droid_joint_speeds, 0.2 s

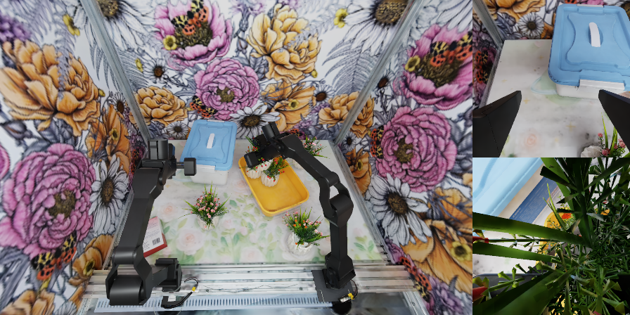R joints 28 119 116 -53 -8 2, 454 -34 182, 41 37 -83, 51 -85 -13, 10. L joints -1 70 75 -46 -1 -1, 350 302 276, 75 0 -66, 0 -100 0, 86. Camera -141 89 882, 65 -3 -76, -2 -100 2

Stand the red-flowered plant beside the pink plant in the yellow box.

[-0.40, 0.33, 0.31, 0.29, 0.00, 0.07, 1.00, 0.00, 0.00, 0.00, 0.00, 0.00, 0.00, 0.00]
